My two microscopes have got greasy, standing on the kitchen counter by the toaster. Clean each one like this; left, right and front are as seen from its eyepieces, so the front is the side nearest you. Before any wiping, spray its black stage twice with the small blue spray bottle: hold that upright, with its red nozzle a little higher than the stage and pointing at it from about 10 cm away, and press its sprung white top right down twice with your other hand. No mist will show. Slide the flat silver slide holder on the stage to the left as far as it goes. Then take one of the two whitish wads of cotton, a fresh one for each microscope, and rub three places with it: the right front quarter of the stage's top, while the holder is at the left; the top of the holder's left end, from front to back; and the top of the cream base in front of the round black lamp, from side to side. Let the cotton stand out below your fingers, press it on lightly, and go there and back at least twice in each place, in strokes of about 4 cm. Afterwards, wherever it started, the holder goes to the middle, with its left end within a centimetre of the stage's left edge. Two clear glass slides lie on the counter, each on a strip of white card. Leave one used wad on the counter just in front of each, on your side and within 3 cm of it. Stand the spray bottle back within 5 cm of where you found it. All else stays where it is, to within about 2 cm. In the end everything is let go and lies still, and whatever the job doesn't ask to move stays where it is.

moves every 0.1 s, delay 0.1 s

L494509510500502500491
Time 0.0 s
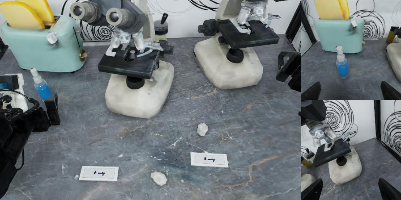C549 R586592359504520598595531490094 L425612353497518598600502503094

L488516518500503499491
L485517524501504499495
L493498521506505499500
L498485521510507500490
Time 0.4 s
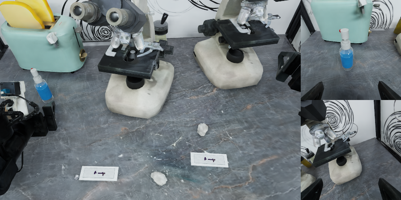C549 R586592359504520598595531490094 L419624356496527596600500504085

L499485519510507500490
L496493518507505500494
L496496516506505501500
L498494514506504501500
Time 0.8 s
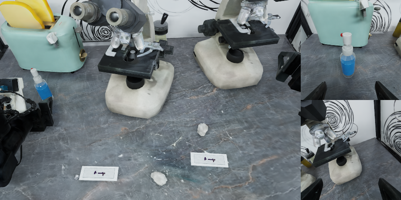C549 R586592359504520598595531490094 L418624360500523597600499500076

L497493513506504501500
L497493512505504501500
L496493512505503501500
L496494512505503502500
